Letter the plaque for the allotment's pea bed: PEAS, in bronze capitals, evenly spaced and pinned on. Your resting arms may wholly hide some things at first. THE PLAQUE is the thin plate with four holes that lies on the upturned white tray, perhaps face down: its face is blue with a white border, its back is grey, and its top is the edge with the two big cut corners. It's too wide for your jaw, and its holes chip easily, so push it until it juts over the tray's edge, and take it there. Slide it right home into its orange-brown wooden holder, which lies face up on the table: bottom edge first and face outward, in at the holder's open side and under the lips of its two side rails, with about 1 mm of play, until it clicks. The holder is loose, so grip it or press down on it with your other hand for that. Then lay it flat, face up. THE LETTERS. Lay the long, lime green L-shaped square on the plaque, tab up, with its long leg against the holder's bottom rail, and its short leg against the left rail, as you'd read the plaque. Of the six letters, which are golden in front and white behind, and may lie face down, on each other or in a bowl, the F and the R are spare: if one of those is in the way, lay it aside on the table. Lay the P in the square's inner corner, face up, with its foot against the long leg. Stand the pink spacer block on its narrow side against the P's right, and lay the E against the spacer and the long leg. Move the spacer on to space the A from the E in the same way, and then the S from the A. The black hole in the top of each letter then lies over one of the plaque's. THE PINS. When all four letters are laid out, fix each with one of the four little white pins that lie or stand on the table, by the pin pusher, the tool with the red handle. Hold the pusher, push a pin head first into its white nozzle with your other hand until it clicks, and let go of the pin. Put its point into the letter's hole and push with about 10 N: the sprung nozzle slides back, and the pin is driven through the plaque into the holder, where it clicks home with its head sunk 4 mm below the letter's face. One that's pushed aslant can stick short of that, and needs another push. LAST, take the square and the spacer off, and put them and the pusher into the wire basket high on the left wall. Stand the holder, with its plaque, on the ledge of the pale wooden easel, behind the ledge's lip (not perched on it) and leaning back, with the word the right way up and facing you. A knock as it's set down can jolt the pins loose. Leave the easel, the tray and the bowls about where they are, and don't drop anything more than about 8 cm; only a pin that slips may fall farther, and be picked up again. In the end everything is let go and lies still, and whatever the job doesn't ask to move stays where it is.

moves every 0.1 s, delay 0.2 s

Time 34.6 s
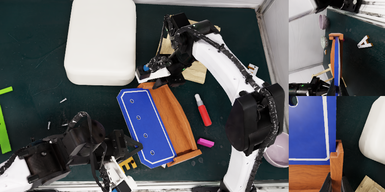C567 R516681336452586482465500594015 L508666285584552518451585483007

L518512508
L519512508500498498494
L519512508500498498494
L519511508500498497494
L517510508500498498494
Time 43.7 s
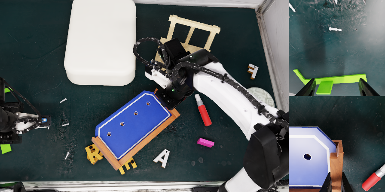C567 R525687325484599501576512564015 L413696307497599515507515401071

R487500510505515502490 L463491525503490510500
R488502508505516502490 L462492524502488510500
R489503508505516502490 L464491523503488510500
R489503509505514502490 L467492522503489509500
R488503510505516501490 L470492519501487511500
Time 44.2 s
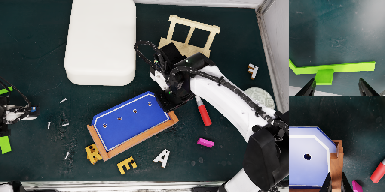C567 R526689323490600501589508546015 L400698310486599504520507402071

R487504511505517501490 L473491519500486511500
R486504511505514502490 L478490518501488510500
R487508511505515501490 L484489514503492507500
R488511511504516500490 L490489509505496505500
R488512511504514500490 L493489510505499503500
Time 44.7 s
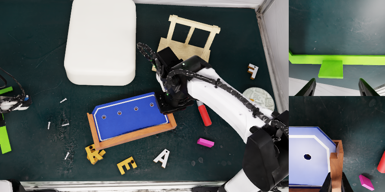C567 R528691322496600500596504526015 L392700314476597495535503406071

R487513513504513500490 L494489511506500503500
R487516514504511501490 L494489512506501502500
R487517514504511500490 L494490512506501502500
R486517514505511500490 L495490512506501502500
R485514516506507501490 L496492510505501502500
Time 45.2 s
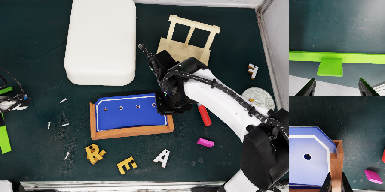C567 R529693320501600498600499508015 L391699313474596493538504407071

R485512516506503503490 L497493507504501501500
R485509517507501504490 L498495505503501501500
R485509518507499504490 L499497503
R485508518507498504490
R485508518507498504490
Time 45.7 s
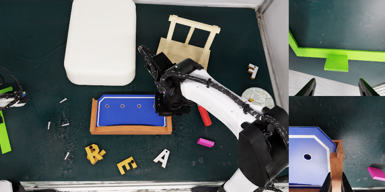C567 R529695319504600496600496499015 L390697315473596497538507408071

R485507518507498504490
R487504517507498504490
R489501515507499504490
R492499513506499504490
R494498509504499503490
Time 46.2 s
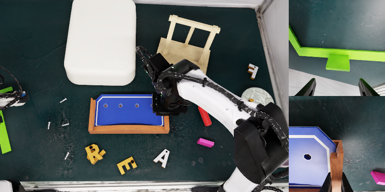C567 R527697321504600498600496499015 L390697316473596498537508408071

R497498505503499502490
R499498502
hold
hold
hold
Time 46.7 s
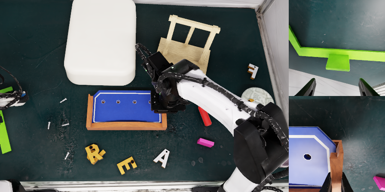C567 R525697324501600502600499500015 L390697316473596498537508408071

hold
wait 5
R500498500
R500504501 L500507500497500499500
R500510502 L499512501495500498500
R500516502 L500518501493499498500
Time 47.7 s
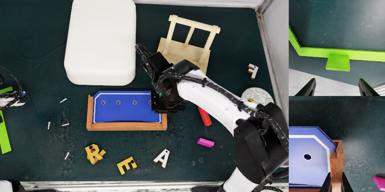C567 R526698323501600501600499500015 L390697316473596498537508408071

R500519503500500501490 L500521502492499497500
R499520504 L499518503493498498500
R499521505 L498513505495498499500
R498519504 L499508506498498499500
R498519504 L499505504
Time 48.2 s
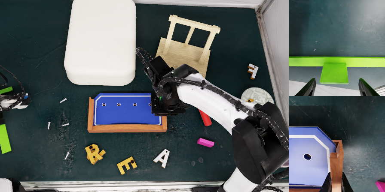C567 R526701323501600502600499501015 L390703315475596490537500407071

R499519502 L499503504
R499519502497500500490 L499502504
R500517501497500500490 L499502504
R500515501497501499490 L499502504
R500513500497501500490 L499502503499499500460
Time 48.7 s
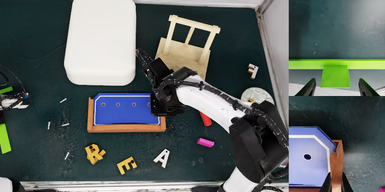C567 R525704324499600504600501501015 L390704316476596489538499407071

R500512500496501499490 L500502501499499500460
R501512500496501499490 L500501499499500500460
R501512499496501499490 L500501499499500500460
R500509500497501500490 L500501499500500500460
R500504501 L500501499500500500460
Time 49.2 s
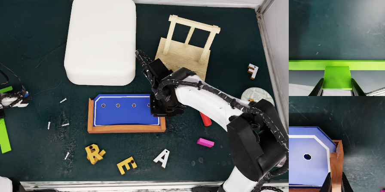C567 R525705324499600504600501502015 L389704317476596488538498408043

R500504501499501500514
R500504501
R500504501499500500496
R505504499499500497487
R504503498499500497493
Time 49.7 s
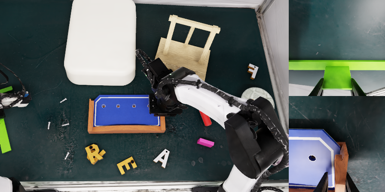C567 R524707324497600502600503501024 L389704317476596488538498408043

R503502498
R503502498
R503502499
R503502499
R503502499
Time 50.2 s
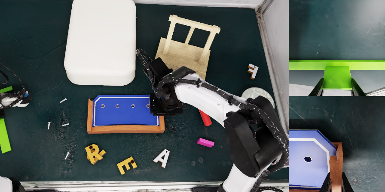C567 R525707325497600501600503500016 L389704317476596488539498408043

R503502499
R502502499 L501501498
R502502499 L501501498
R502502499500500498520 L501496498501501500490
R502502499500500498520 L501490499503501501490
R502500498500500499512 L500480500507502502490
R499499498 L499471504511503503490
R499493498 L512465506511500501490
R499487498 L525465507510496499490
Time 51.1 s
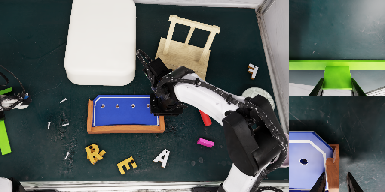C567 R526708325500600501600500500035 L390704315475596489538499408043

R499482498 L534470504506493496490
R499476498 L541474503504491495490
R499472498 L544475503505489494490
R499470497 L545476502505488495490
R508465491501502501532 L546478501504488494490
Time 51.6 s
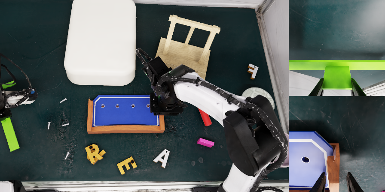C567 R525706325500600501600500500035 L399695316475597497542508410043

R517460485501505501532 L546478501504488494490
R524457481501507500517 L545479501504488495490
R532465476500509499500 L546480500503487495490
R541478471498510498500 L547481499503487495490
R544486468497510497500 L546483499502487494490
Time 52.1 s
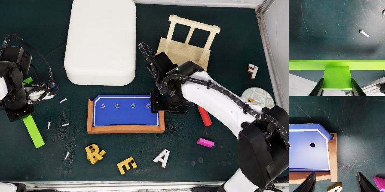C567 R527695323498600503600502497067 L416690317479598497551509414043

R543490469498509498500 L546486499501487494490
R541491470499508499500 L546487499500487495490
R540493472500508499500 L546488499500487495490
R540498472500508499500 L547487498500487495490
R539501472500508499500 L547487498499486495490
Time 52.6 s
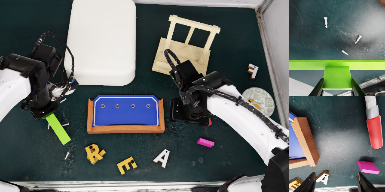C567 R541692314500600502599500487067 L432687317483598498559509420043

R537504473500507499500 L546487498499486495490
R533511476500506499500 L546488498499486496490
R529518479501505499500 L546489496498486496490
R526523482501505499500 L545489496498486496490
R516514491502503500500 L546489496497485496490
